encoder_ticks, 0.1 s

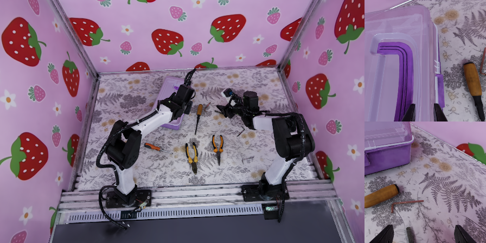R joints 9 101 45 26 -26 -22, 436 -165 90, 71 55 -45, 66 -74 13, 64. L joints -38 107 80 -22 -21 -7, 424 45 133, 70 -11 -71, -32 -93 -17, 19. Camera -166 48 971, 50 0 -87, -4 -100 -3
2151,3198,2559,2343,1748,1794,64,1612,3266,2963,1795,1813,1963,19

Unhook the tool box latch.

2192,3334,2776,2151,1537,1687,64,1633,3315,3016,1820,1802,1963,8
